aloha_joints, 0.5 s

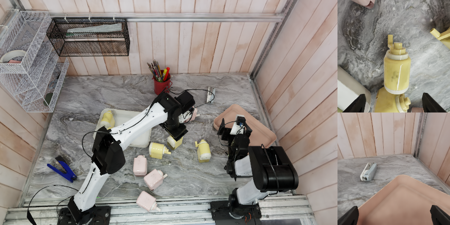R joints -2 91 9 73 10 2, 355 -344 108, 97 -20 -14, -21 -98 -1, 94. L joints -51 130 128 -79 -1 -1, 304 -62 122, 10 -10 -99, -76 -65 -1, 74. Camera -125 -12 932, 55 -3 -83, -4 -100 1
[-0.886, 2.275, 2.236, -1.383, -0.021, -0.014, 0.79, -0.033, 1.580, 0.159, 1.270, 0.175, 0.032, 1.00]

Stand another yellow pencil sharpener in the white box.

[-0.889, 2.246, 2.186, -1.324, -0.005, 0.037, 0.80, -0.033, 1.580, 0.159, 1.270, 0.175, 0.032, 1.00]
